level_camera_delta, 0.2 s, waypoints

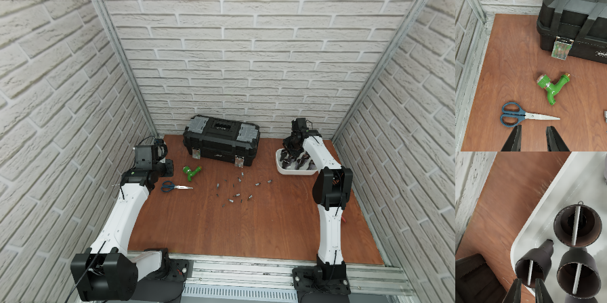R 320 755 645, -3 89 46, 48 42 -77, 16. L -268 637 460, -1 70 72, 100 1 1, 21. Camera 870, -1 77 64, 100 1 0

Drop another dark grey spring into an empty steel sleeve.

R496482489495499499501 L500500500500500500501
